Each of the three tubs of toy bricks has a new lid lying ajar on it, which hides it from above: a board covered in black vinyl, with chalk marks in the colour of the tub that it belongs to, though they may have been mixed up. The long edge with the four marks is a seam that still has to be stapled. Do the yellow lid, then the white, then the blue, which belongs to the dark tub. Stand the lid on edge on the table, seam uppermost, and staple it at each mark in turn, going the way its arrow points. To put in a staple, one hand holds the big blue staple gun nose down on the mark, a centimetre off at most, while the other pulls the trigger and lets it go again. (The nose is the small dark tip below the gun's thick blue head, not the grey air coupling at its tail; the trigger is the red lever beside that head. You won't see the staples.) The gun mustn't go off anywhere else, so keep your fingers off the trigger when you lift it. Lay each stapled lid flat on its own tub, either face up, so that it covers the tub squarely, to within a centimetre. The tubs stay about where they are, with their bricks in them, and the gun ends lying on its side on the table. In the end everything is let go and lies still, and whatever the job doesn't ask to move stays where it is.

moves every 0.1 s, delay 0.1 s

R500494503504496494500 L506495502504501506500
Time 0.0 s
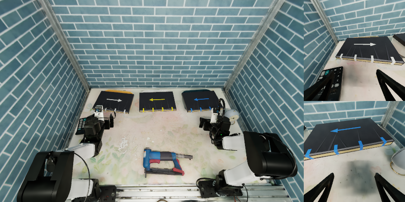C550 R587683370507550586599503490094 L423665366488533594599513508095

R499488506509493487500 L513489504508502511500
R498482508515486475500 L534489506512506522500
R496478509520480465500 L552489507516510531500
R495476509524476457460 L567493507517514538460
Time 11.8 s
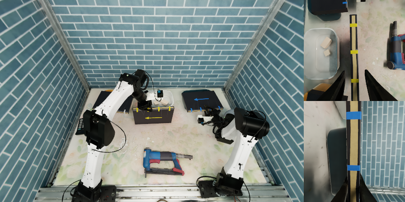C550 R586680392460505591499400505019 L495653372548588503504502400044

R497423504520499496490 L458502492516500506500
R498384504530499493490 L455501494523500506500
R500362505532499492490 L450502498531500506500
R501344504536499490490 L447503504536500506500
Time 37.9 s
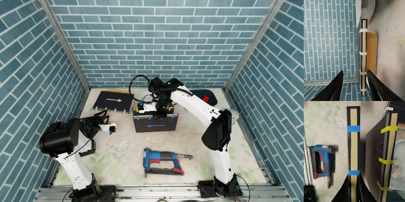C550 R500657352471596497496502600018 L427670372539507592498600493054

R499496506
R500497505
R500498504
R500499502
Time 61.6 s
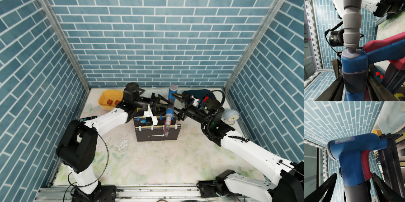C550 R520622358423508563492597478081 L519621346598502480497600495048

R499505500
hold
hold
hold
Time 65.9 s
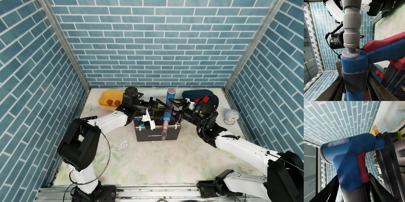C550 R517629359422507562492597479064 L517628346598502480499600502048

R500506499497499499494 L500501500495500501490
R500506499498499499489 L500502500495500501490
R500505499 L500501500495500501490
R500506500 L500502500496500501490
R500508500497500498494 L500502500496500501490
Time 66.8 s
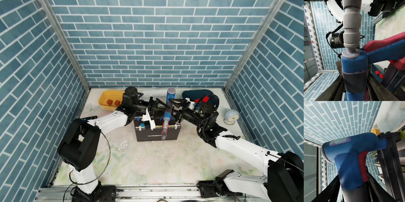C550 R517628359421506561492597479059 L517627346598501480499600500048

R500506501 L500503500
R500506500 L500503500
R500506500 L500503500
R500502500 L500501500
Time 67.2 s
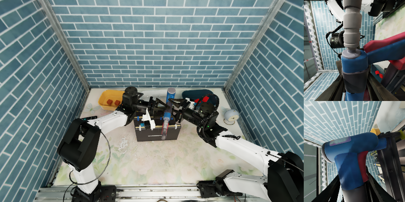C550 R517628359421507561492597479059 L517627346598501480499600500048

R500497500 L500498500
R500497500
R500498500
R500498499
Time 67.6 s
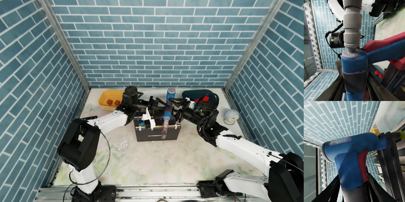C550 R517628359421508561493597477059 L517627347598501480498600497048

hold
hold
hold
hold
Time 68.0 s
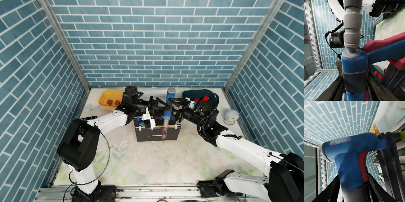C550 R517628359421509561493597477059 L517626347598502480498600497048

hold
hold
hold
R500499500501500500524
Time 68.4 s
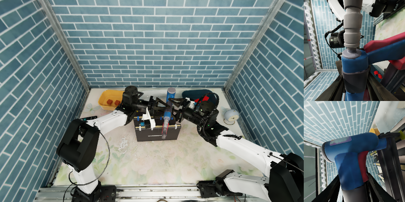C550 R517628359421509561493597477059 L517626346598502480497600497048

R500499500501500500524
R500497501501501501517
R501490503504501503500
R501484503503501503500 L500492500
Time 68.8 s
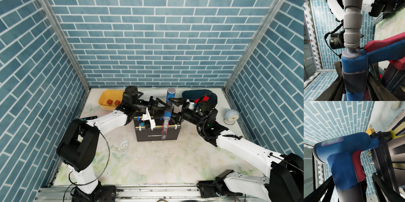C550 R517631358421513560496596473082 L517627346598502480497600498048

R501479502502501502500 L500485500499500500490
R493471501503500503500 L493477499500498500490
R485464501504498503500 L485470498501496500490
R471465499506495505500 L471473496503493499490
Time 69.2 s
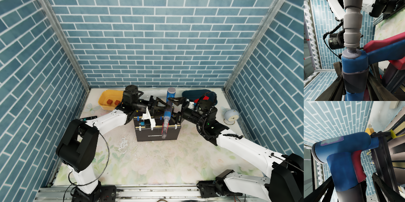C550 R516630358421516559498595470082 L516626346598503480496600494048

R461465501508493506500 L461477497506490497490
R465472503510494507500 L465486496509491496490
R475477505510496508500 L474491498511493496490
R489482507509500508500 L487495499511497496490
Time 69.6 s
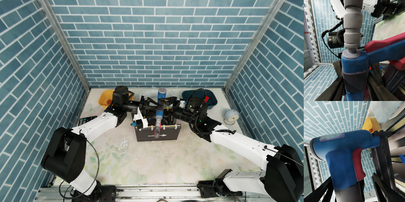C550 R504630355415518550502595469082 L506624345599504488494599489048

R496487507508502507500 L494498500509498497490
R499485506507502506500 L497496500508499497490
R501485506506502506500 L497495501507499498490
R501484506506502505500 L498494501506499498490
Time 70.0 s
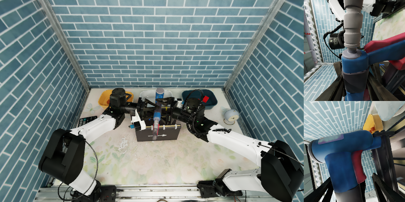C550 R502630356414516549501596471082 L504625345599503490496600492048

R501484506506502505500 L498494502506499498490
R501484506506502505500 L498494502506499498490
R501484506506502505500 L498494502506499498490
R501485506505502505500 L498495502505499498490
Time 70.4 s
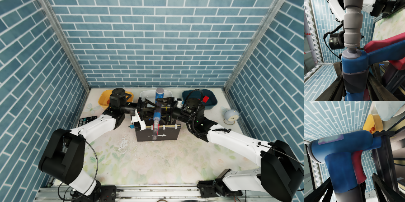C550 R502630356414515549501596471082 L504625345599503490496600493048

R501484505505502505500 L498494502505499499490
R501484503505502505500 L498494502505499499490
R501485502505501504500 L499494501504499499490
R500486501505501504500 L500494500504499499490
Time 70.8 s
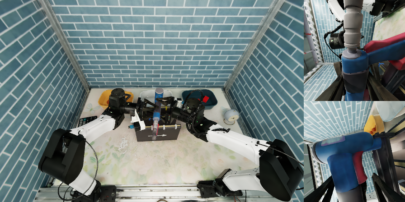C550 R502630357415514550499596472082 L503626345599503490496600493048

R500489500503500503500 L501494499504500499490
R500492499 L501494499504500499490
R501496499 L501494499504500499490
R500497499 L501494499504500499490
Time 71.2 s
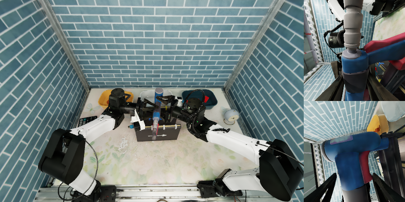C550 R502627357415510551496597475082 L503626345600503491496600493048

R500497498 L501494499504500499490
R500498498 L501494499504500499490
R500498499 L501494498503501499490
R500498499 L501494498503501499490
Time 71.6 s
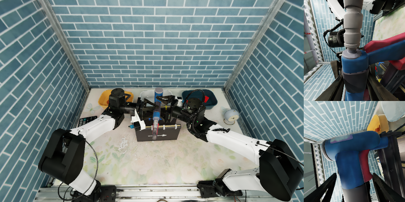C550 R502627357415510551496597475082 L503626346600503492496600494048

R500498499 L501494498503501499490
R500498499 L501494498503501499490
L501494498503501499490
L501495498503501499490
L501495498503501499490
